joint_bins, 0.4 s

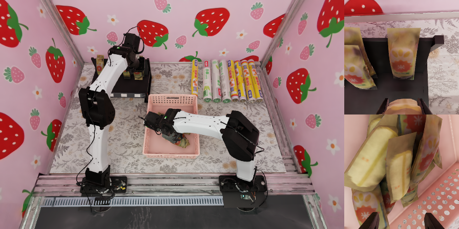R joints 65 109 82 -60 29 5, 231 -20 86, 44 -18 -88, 73 -49 47, 54. L joints -15 130 130 -57 -8 -10, 550 182 174, 55 -1 -84, -5 -100 -2, 32. Camera -167 -3 889, 51 1 -86, -1 -100 -1

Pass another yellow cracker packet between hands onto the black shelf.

138 145 148 112 135 178 145 128 128 128 128 128 128 83
